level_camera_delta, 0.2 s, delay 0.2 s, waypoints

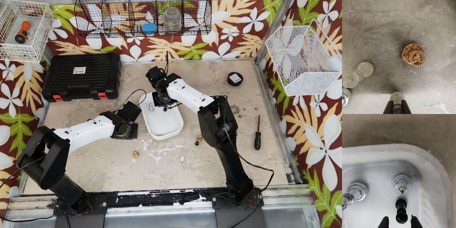R -41 827 538, -8 94 32, 97 0 24, 25. L -196 860 392, -2 95 30, 100 2 -1, 10. Camera 899, -1 87 50, 100 1 0

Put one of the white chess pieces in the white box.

R559455440498500500499 L524420545503499499490
